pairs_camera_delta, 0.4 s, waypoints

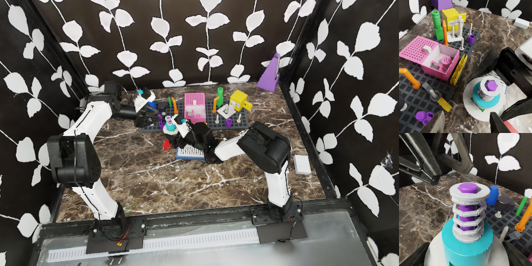R -117 -17 906, -79 -36 49, 59 -68 44, 75. L -179 -71 863, 83 7 56, 35 70 -62, 47. Camera 880, -1 -55 -84

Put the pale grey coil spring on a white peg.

R: grip=-41 | L: position x=+6 y=+14 z=-19 rotation rx=-0.8 ry=+1.4 rz=+0.5 grip=-1
